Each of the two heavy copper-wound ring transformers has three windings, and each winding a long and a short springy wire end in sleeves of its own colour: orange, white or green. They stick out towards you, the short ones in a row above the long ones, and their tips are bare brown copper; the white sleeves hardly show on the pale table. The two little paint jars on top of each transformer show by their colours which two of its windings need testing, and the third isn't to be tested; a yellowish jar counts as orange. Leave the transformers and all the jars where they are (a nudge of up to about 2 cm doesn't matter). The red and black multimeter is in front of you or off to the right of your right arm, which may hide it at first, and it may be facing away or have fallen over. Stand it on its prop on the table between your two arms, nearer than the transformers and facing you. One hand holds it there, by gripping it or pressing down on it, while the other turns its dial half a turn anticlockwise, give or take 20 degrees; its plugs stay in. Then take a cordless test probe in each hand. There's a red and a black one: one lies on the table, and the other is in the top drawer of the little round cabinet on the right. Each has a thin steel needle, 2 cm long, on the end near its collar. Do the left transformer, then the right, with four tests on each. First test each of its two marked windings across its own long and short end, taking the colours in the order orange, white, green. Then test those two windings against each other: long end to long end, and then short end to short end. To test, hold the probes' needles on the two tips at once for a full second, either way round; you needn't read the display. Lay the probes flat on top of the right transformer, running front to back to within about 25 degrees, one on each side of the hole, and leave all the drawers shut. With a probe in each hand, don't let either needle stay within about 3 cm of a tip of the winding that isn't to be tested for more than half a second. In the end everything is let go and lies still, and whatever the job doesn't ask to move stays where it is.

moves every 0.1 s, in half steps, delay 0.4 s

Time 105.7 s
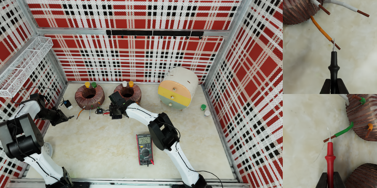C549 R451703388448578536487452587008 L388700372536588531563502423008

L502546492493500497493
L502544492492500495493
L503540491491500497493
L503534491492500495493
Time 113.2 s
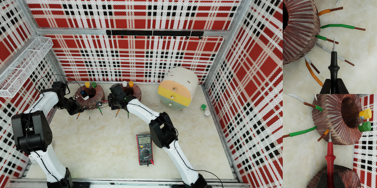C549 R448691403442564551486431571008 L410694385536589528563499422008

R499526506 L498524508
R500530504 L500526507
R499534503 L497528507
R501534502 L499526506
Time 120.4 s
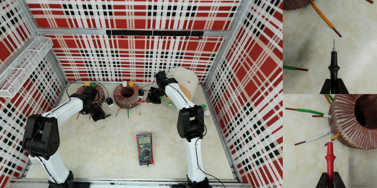C549 R511688402449584519493474596008 L445698376534592519556497417008

R496496517502496511493 L523476509512504490493
R496494517502498511493 L524474511512504490493
R492488517504498509493 L520476509512502490493
R487482518506496510493 L520474509511502491493
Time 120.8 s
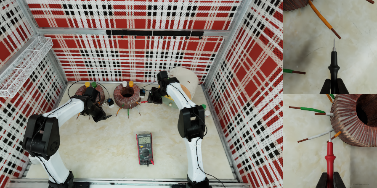C549 R512689401449584517493476597008 L446700375534592520556497417008

R486478519509496511493 L517472508511502491493
R486478519509496511493 L516468511510502489493
R486478519509496511493 L516468511511502488493
R486480519508498509493 L516468511511502488493
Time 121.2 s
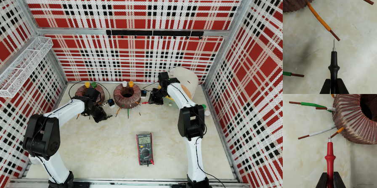C549 R514691401449585515494479598008 L447701375534592520555498417008

R487482518508498509493 L515470509510502489493
R491488513506498506493 L515474505508502490493
R495494508 L510482501505502492493
R497498507 L507490500
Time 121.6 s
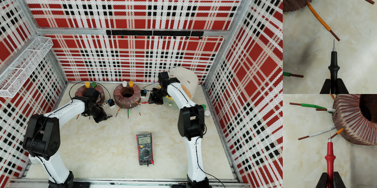C549 R513690401448584515493479597008 L447701376534591521555499417008

L503498498
hold
hold
L499504498
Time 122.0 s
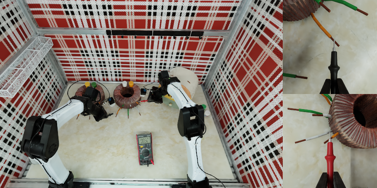C549 R512688403445582516493476597008 L448697377538589525555500416008

hold
L499504498
hold
R503506501 L500506500
R506512501 L500510500
R507516503 L503514501
R509522503 L504516502
R510528501 L505516504
R506528498 L503514505
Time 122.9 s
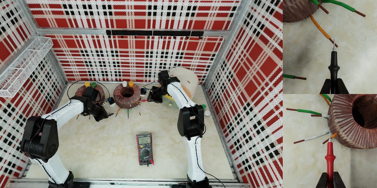C549 R512688403445582517493475597008 L449697377539589524554499416008

R504524495 L500514504
R504518495 L499512503
R503516493 L499512503
R503516493 L499512503
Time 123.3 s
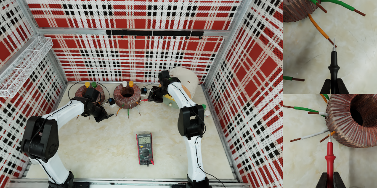C549 R513689405445581518493474596008 L449698376539589525554499416008

R503514493 L499512503
R502508496 L499512503
L498512501
L498510501
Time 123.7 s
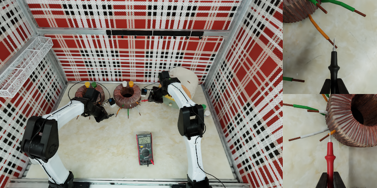C549 R513690405445581518493474596008 L449699377539588525554500416008

L498506501
hold
hold
hold
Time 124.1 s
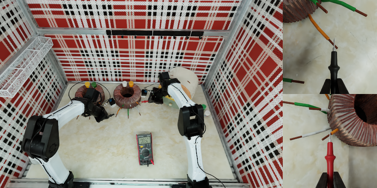C549 R513692404445582517493475597008 L449700377539589525554499416008

R499510498 L498510501
R499520498 L498520501
R499524498 L498526501
R499512503 L499522498
R497506507 L498516501
